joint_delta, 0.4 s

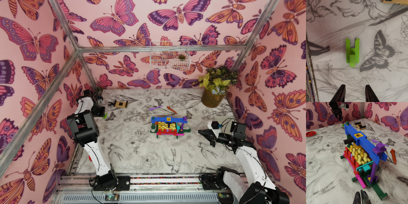R joints -17 53 29 -30 -69 -53, 225 -205 179, 47 84 -28, 87 -49 0, 0. L joints 21 121 97 -56 6 23, 423 450 69, 21 -3 -98, -5 -100 2, 31. Camera -120 61 885, 63 1 -78, -1 -100 -2

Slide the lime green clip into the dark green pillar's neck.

R500499500500500500500 L500507506527502499499
